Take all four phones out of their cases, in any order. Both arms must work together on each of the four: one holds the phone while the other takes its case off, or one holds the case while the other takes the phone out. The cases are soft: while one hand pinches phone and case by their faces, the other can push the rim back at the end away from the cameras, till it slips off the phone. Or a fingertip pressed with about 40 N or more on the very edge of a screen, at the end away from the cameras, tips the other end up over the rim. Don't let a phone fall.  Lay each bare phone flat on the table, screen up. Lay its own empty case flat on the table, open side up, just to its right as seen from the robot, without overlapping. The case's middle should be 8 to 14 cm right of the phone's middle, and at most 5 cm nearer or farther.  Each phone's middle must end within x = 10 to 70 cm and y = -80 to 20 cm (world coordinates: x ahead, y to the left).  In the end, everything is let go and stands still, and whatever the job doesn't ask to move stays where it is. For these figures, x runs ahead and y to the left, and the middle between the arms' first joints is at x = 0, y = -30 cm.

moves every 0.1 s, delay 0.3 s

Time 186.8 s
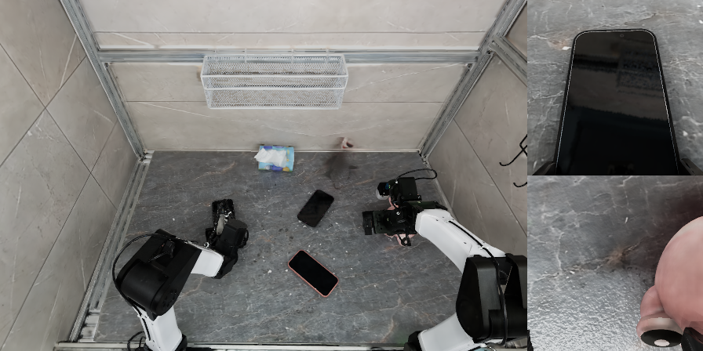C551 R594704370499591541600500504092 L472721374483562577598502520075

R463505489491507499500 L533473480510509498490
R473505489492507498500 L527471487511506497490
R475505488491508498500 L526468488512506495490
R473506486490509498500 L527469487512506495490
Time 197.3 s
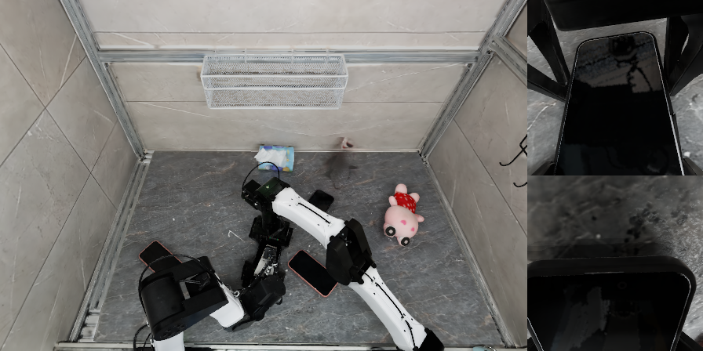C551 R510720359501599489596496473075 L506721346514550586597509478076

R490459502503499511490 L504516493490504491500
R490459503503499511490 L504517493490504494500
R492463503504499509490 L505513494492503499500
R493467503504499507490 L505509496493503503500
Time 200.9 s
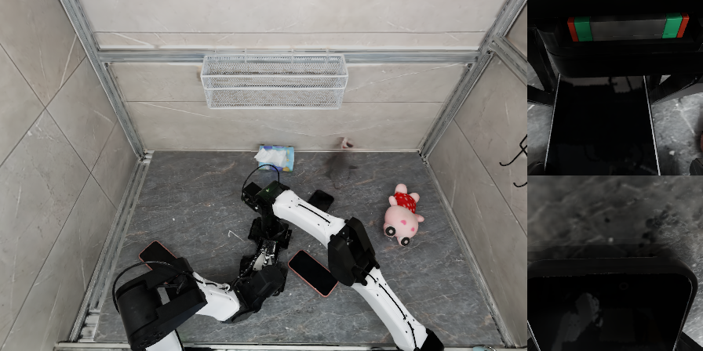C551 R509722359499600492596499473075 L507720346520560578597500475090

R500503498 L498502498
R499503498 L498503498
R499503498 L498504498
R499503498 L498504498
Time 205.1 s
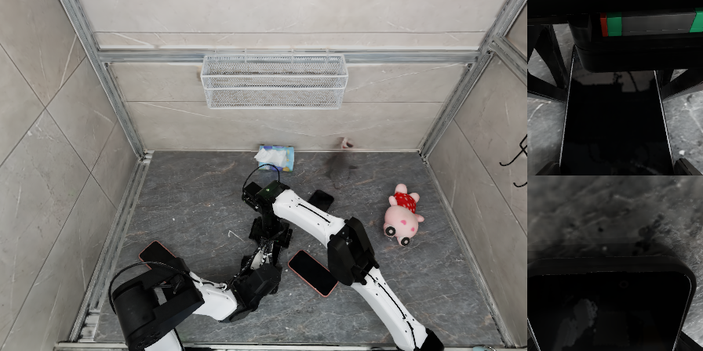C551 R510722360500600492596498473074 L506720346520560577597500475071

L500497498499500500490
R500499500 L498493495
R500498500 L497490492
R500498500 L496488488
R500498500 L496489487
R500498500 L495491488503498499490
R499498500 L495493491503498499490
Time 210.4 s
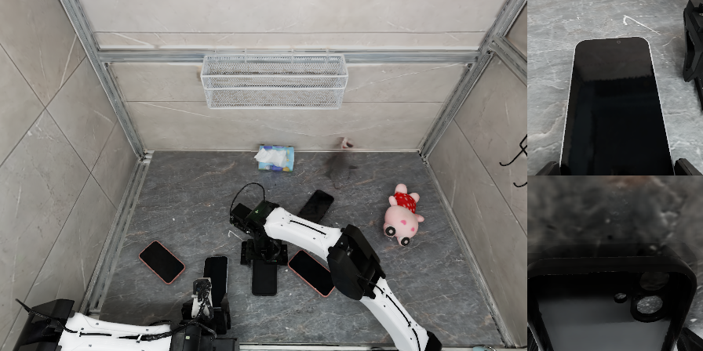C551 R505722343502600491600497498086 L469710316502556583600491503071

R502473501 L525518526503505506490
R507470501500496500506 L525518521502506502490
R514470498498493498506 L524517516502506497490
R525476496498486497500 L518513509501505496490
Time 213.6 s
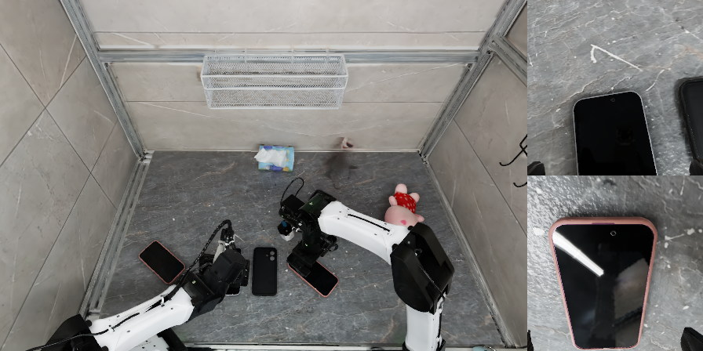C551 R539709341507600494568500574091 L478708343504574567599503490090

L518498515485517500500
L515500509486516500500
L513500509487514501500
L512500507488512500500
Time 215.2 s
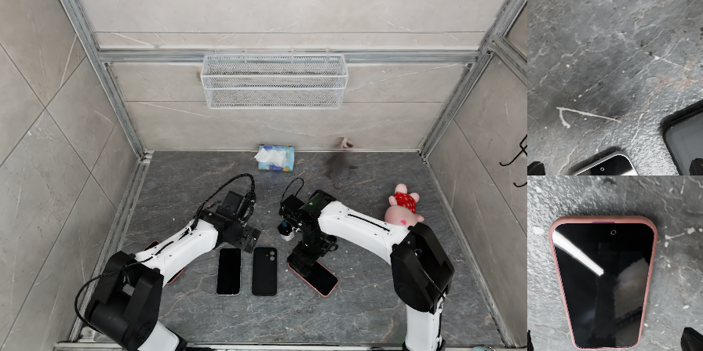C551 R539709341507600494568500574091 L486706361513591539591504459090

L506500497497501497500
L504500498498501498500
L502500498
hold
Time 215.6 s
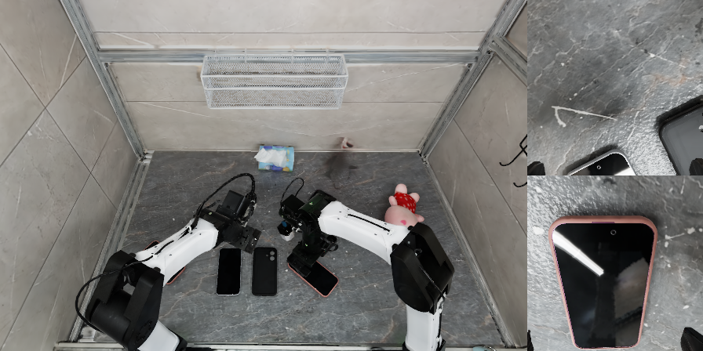C551 R539709341507600494568500574091 L487707360515592537591502458090

hold
hold
hold
R500506500
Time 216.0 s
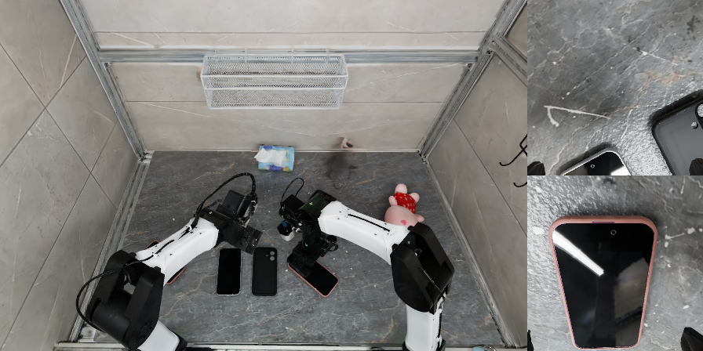C551 R539709341507600494568500574091 L488707359516592535590500457090

R499511500
R497520499
R494525500501501500500
R493524501
R493520503
R493514503
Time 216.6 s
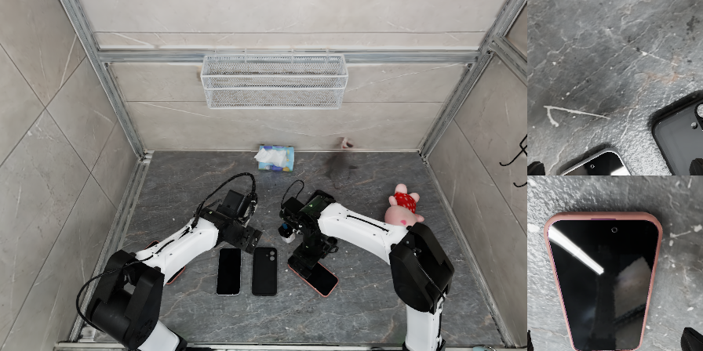C551 R539711340508599493568500574091 L488707359516592535590500457090

R493509503
R495507502
R496507501
R497506501
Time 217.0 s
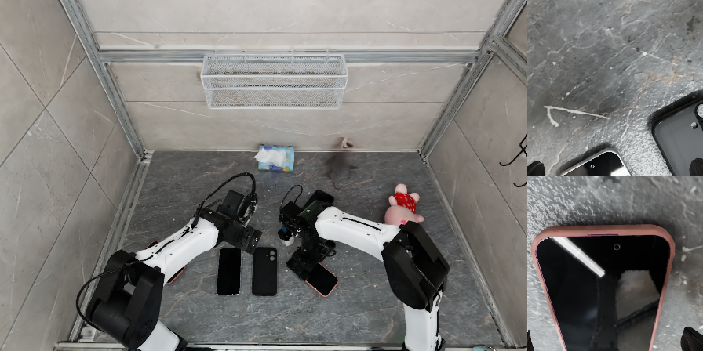C551 R539716340508599494569499573091 L488707359516592535590500457090

R497506500
R498505500
R499506500
R500508501
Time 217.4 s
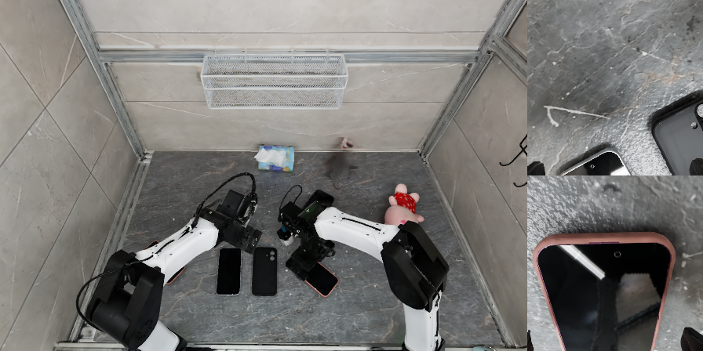C551 R538717341507600494569499573091 L488707359516592535590500457090

R500509501
R500510501
R500509501
R500509501
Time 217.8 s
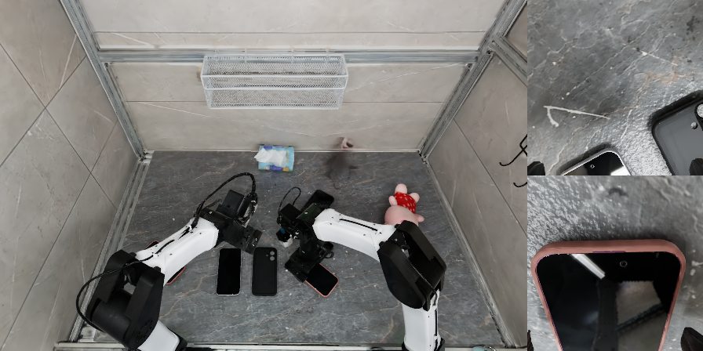C551 R538719340507600494569499573091 L488707359516592535590500457090

R500506501
R500505501
R500505501500501500500
R500505501
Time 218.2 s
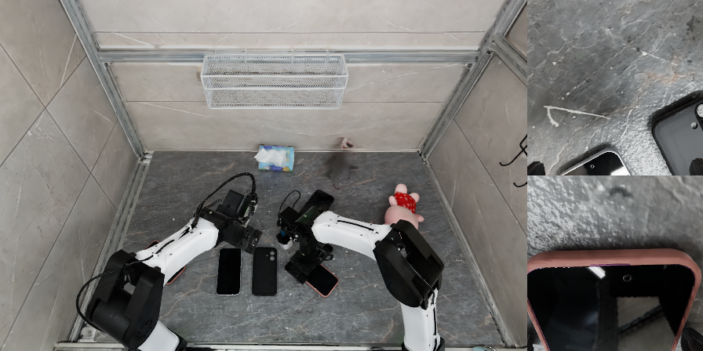C551 R538722340508600494569499573091 L488707359516592535590500457090

R501505500
R500505500
R501505500
R501505500
R501505500
R501505500
R501505500
R501505500499500500466
R500505500499500500466
R501505501500500500481
R501505501500500499483
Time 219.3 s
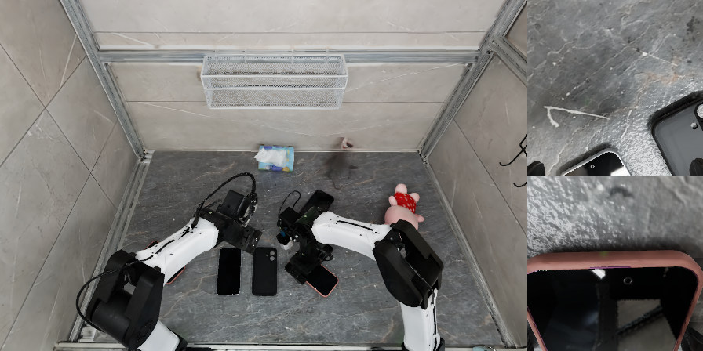C551 R538722340508600494569499573084 L488707359516592535590500457090

R501505500500500499483
R501505500500500500483
R500497503500501500490
R500489504501502501490
R498477509503506502490
R495466514504510503490
R494465518504516503490
R495468521504521503490
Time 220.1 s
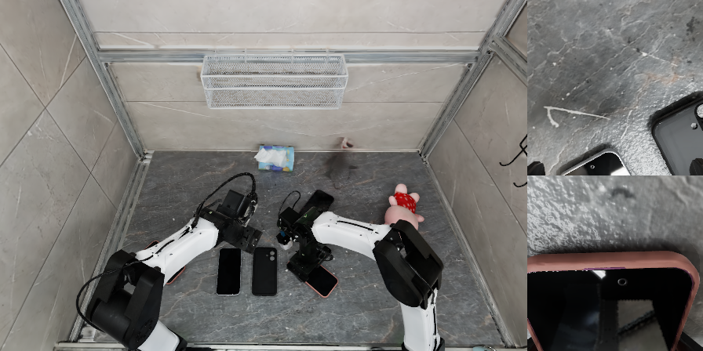C551 R538722340507600494569500572075 L488707359516592535590500457090

R498477519502526502490
R500484517500528501490
R499488516499529501490
R498488516499529502490
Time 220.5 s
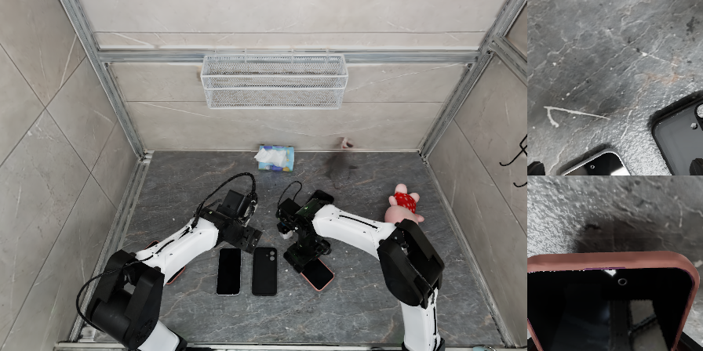C551 R536716345504600497579499561075 L488707359516592535590500457090

R497486517500530503490
R496485517500530504490
R496488517500529504490
R495491516500527504490
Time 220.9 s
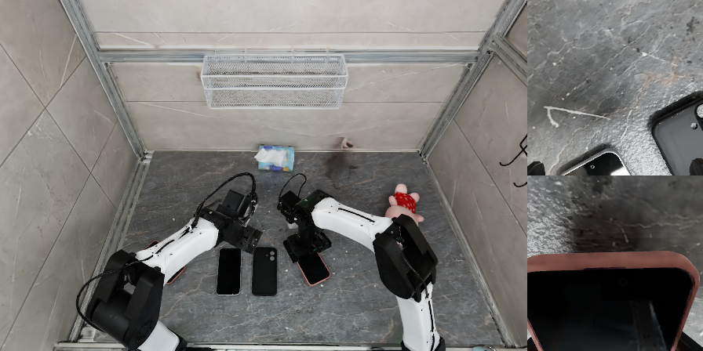C551 R537717349505600496591497541075 L488707359516592535590500457090

R496500511499521503490 L508501495502498499500
R496507507499515502490 L515502490504496498500
R496508504499509502490 L525505482507492497500
R497507501498506502490 L531508473509490496500
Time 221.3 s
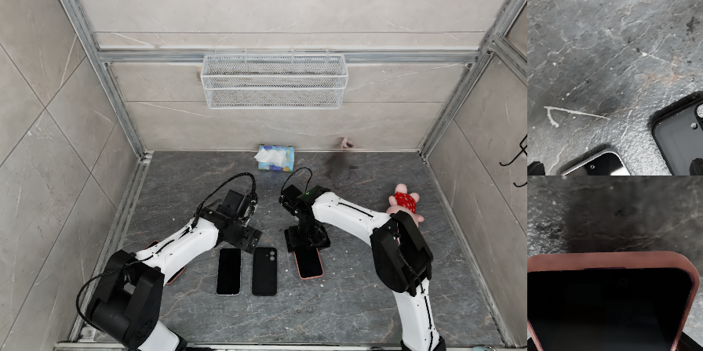C551 R537717354503600495599498512075 L488706360516592536591500458090

R499506499498504501490 L532506472511487495500
R499505498498503501490 L531502477513485494500
R499504498 L530500481515483494500
R500504498 L529501481515482494500
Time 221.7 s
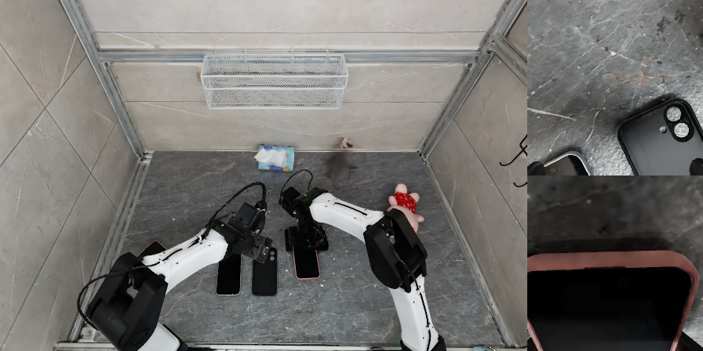C551 R537722355503600493600497503075 L497709353517590540592501460090

R500504499 L517501488512484495500
R500504499 L515505487511484497500
R500504499 L515509484511484498500
R500504499 L520511479513483499500
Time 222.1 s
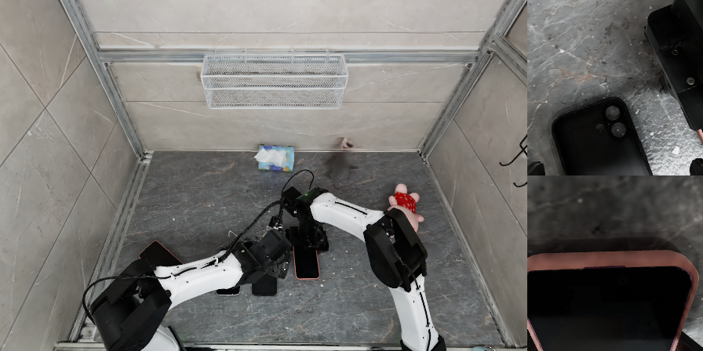C551 R537722354503600491600497501075 L510709345518583553595500469090

R500504499 L515507484511487499500
R500504499 L516502488512485499500
R500504499 L519497491514484497500
R500504499 L521498488514484498500
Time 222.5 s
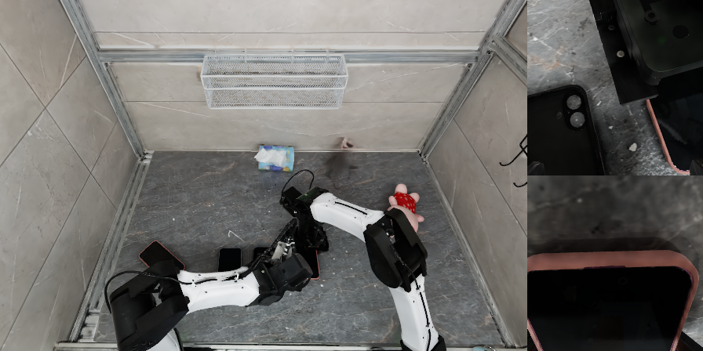C551 R537722354503600491600497500075 L519712338514578561597501478090

R500504499 L515502484512487501500
R500504499 L505501489511487502500
R500504499 L500500493510489503500
R500504499 L497499494509490504500
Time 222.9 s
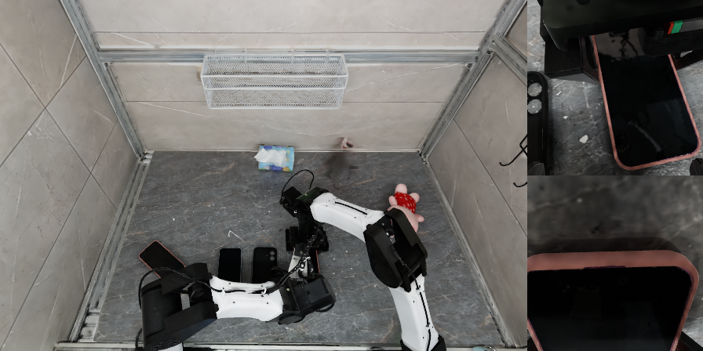C551 R537722354503600491600497500075 L529713333510571570599497488090

R500504499 L495500494508493505500
R500504499 L494501494507494506500
R500504499 L493501495506495506500
R500504499 L494501495506495506500
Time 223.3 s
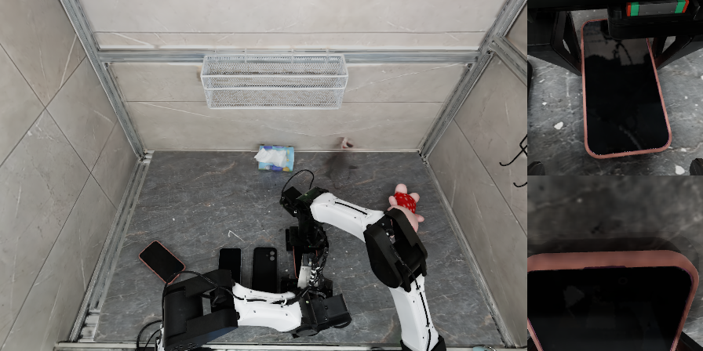C551 R537722354503600491600497500075 L534713330506566575600496496090

R500504499 L493500496506496506500
R500504499 L491500496506497507500
R500504499 L490501497505497507500
R500504499 L490500498504498507500
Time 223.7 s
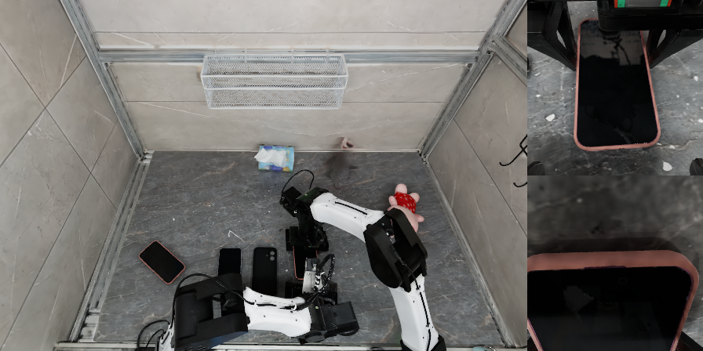C551 R537722354503600491600497500075 L536714329503563577600495501090

R500504499 L490500499504498507500
R500504499 L488500499504499507500
R500504499 L488500499504499507500
R500504499 L488501499504500508500
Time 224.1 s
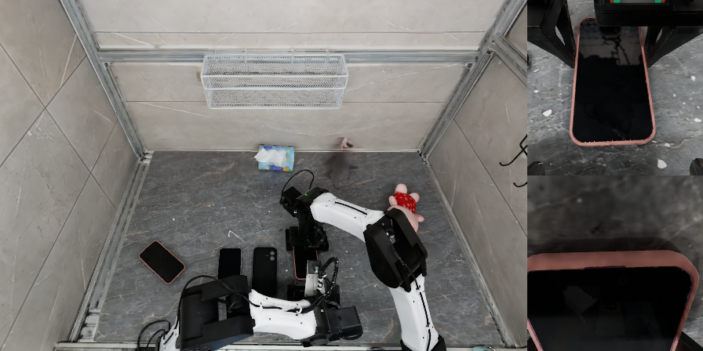C551 R537722354503600491600497500075 L537714328501562578600494503090

R500504499 L488501499504500508500
R500504499 L490501499503500507500
R500504499 L492502500502500505500
R500504499 L494502500501500503500
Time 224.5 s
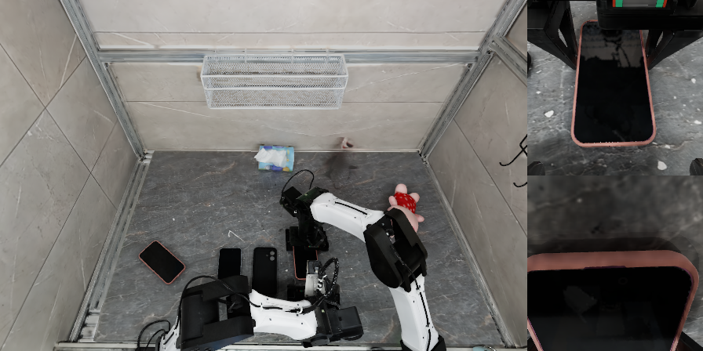C551 R537722354503600491600497500075 L537713328500561579600495503090

R500504499 L496501500
R500504499 L497502499
R500504499 L497502499
R500504499 L498502499
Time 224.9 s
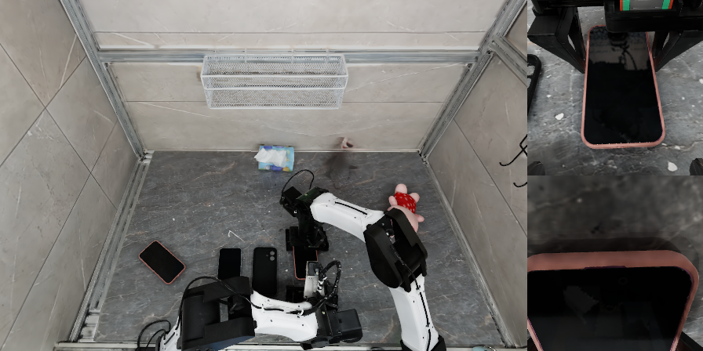C551 R537722354503600491600497500075 L535713328498559581600499503090

R500504499
R500504499
R500504499
R500504499
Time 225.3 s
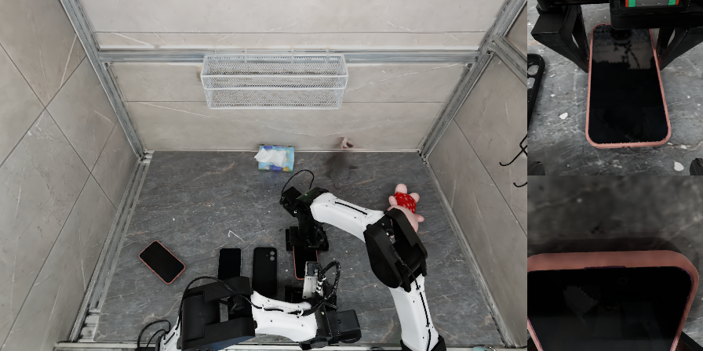C551 R537722354503600491600497500075 L534713328497559581600500503090

R500504499 L502502506
R500504499 L502505512499499500500
R500504499 L504510522
R500504499 L506515527499498500500
R500504499 L506513525
R500504499 L509508518
R500504499 L512503513499501497500
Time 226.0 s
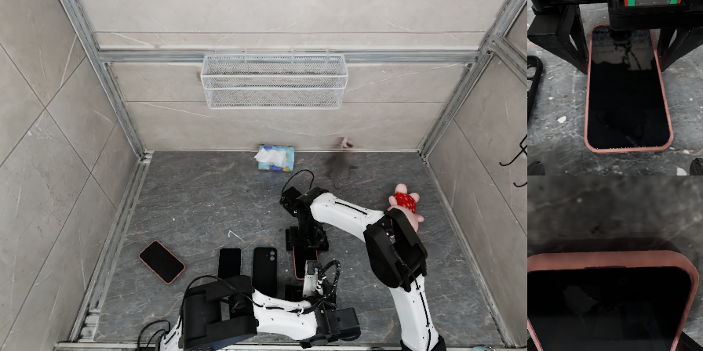C551 R537722354503600491600497500075 L534715330496559581600501504090

R500504499 L512501509499501497500
R500504499 L510501508499501497500
R500504499 L509500506499500497500
R500504499 L509498505499500497500
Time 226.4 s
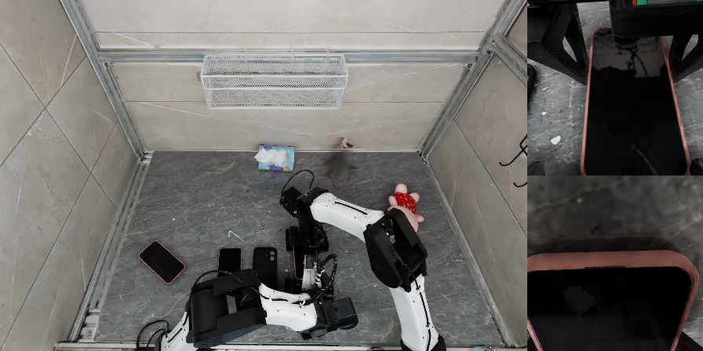C551 R537722354503600491600497500075 L534718335494558581600503505090

R500504499 L507499505498500497500
R500504499 L508498505498500497500
R500504499 L507502506498500497500
R500504499 L505506507
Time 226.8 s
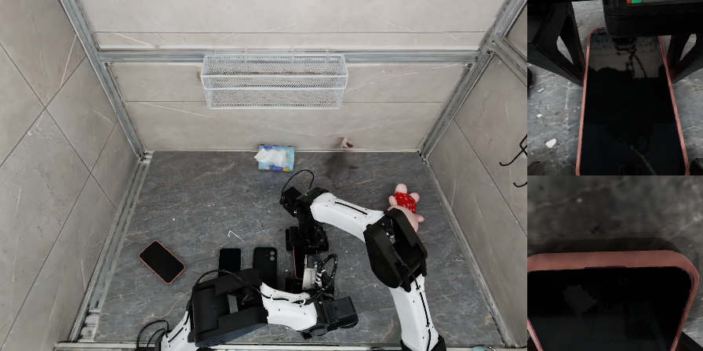C551 R537722354503600491600497500075 L534719335494558581600503505091

R500504499 L502511506
R500504499 L501512505
R500504499 L500512503
R500504499 L499512502
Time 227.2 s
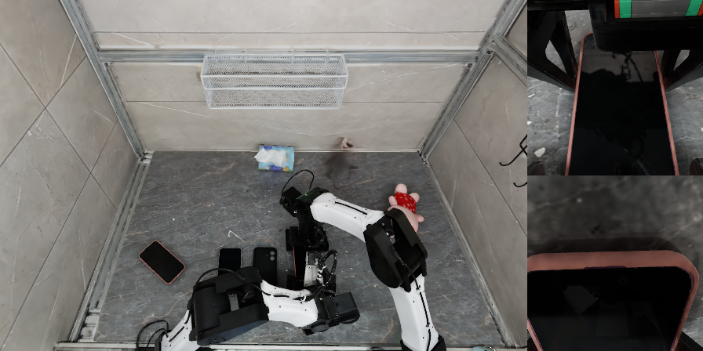C551 R537722354503600491600497500075 L536719337495559581600500506091

R500504499 L498511501
R500504499 L496512501498501502500
R500504499 L495513500498501502500
R500504499 L495513499498501502500
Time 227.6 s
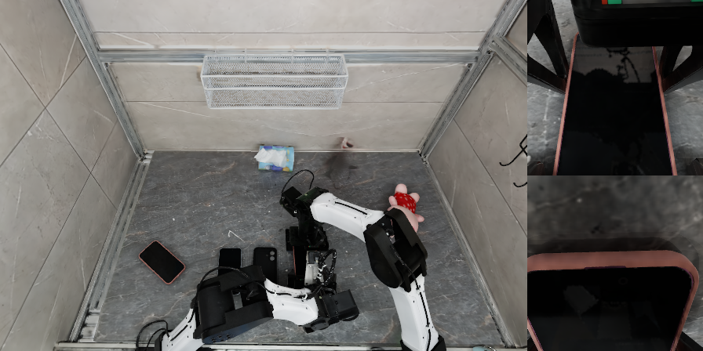C551 R537722354503600491600497500075 L537721339496559581600499505091

R500504499 L495511498498501502500
R500504499 L494509498
R500504499 L494509498
R500504499 L493509498
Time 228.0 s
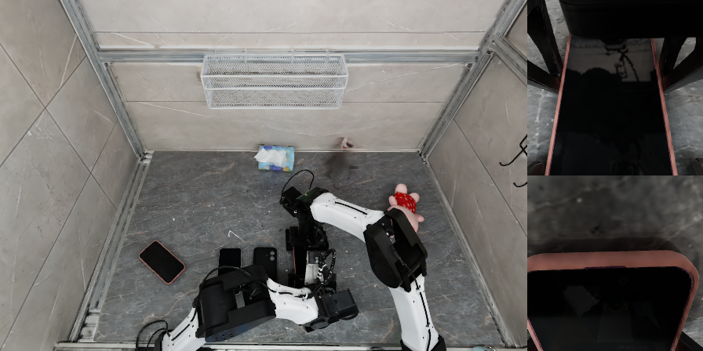C551 R537722354503600491600497500075 L537723340497559581600499505091

R500504499 L493509498
R500504499 L493509497498500502500
R500504499 L494509497497500502500
R500504499 L494509497497500502500
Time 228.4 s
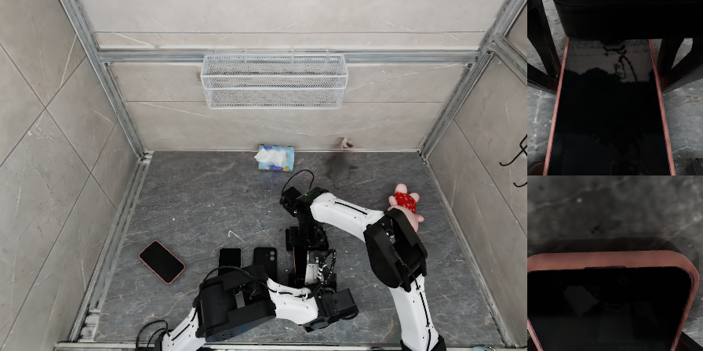C551 R537722354503600491600497500075 L538723340497559581600499504091

R500504499 L494509496497500502500
R500504499 L494509496497500502482
R500504499 L495509496496500502482
R500504499 L495509496496500502489
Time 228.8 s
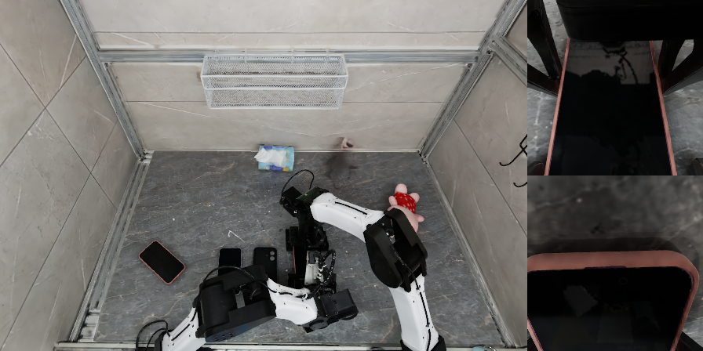C551 R537722354503600491600497500075 L537723340497558582600499504091

R500504499 L498508496496501502500
R500504499 L498508496496501501500
R500504499 L499508496496501501500
R497493500500500502490 L499509496495503504500
